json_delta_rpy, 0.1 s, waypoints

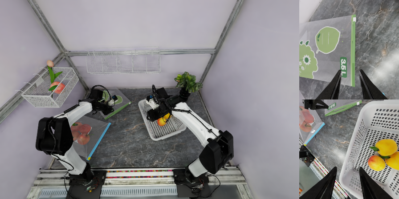R 302 -75 188, 17 47 -86, 57 -76 -30, 55. L 437 242 86, 44 -22 -87, -72 -66 -20, 38. Camera -52 -61 791, 64 -1 -77, -2 -100 0

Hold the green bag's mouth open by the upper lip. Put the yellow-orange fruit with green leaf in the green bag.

{"right": {"position": {"x": 42.0, "y": -54.7, "z": -15.6}, "rotation": {"roll": -7.1, "pitch": -0.5, "yaw": 10.5}, "grip": 0.78}, "left": {"position": {"x": -8.4, "y": 0.8, "z": -9.9}, "rotation": {"roll": 1.2, "pitch": 2.4, "yaw": -0.4}}}
